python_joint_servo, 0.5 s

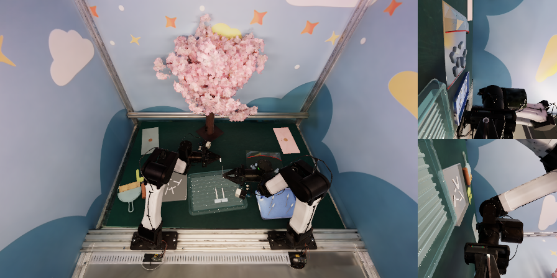R joints 26 108 29 76 -64 -89, 257 -17 128, 2 100 -3, 8 3 100, 4. L joints -19 126 57 63 70 -89, 376 12 109, 1 -100 -4, 9 -4 99, 4. Camera -128 66 883, 63 0 -77, 0 -100 0
right.servo_j([0.449, 1.892, 0.506, 1.330, -1.115, -1.548])
right.gripper.move(0.004)
left.servo_j([-0.323, 2.197, 0.998, 1.093, 1.224, -1.560])
left.gripper.move(0.004)

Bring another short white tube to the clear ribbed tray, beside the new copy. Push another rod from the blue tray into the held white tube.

right.servo_j([0.454, 1.898, 0.533, 1.359, -1.113, -1.541])
right.gripper.move(0.001)
left.servo_j([-0.335, 2.163, 0.989, 1.158, 1.231, -1.571])
left.gripper.move(0.001)
